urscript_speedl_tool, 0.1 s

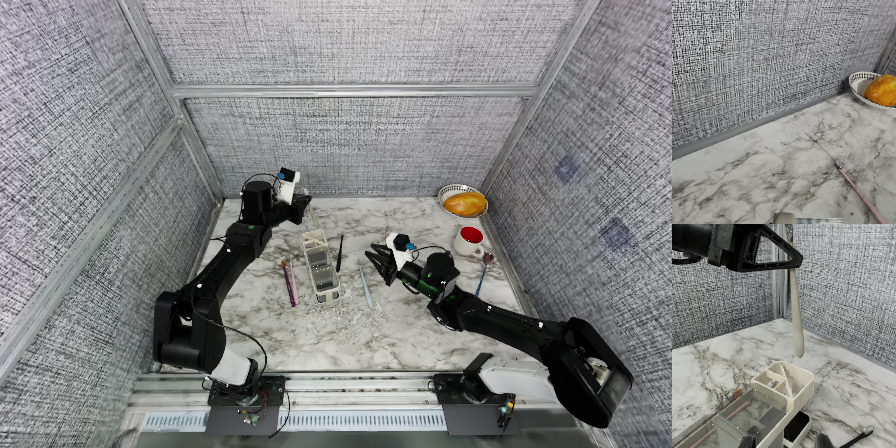R 93 612 418, -79 2 61, 61 0 79, 25. L -92 563 574, 61 28 74, 79 -16 -59, 5. Camera 853, -1 76 65, 100 1 0

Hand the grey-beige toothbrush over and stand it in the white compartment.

speedl(in_tool([-0.002, -0.003, -0.004, 0.00, 0.05, 0.02]), a=5) # right
rq_move(183) # right
speedl(in_tool([-0.008, -0.008, 0.001, 0.03, 0.00, 0.06]), a=5) # left
rq_move(255) # left
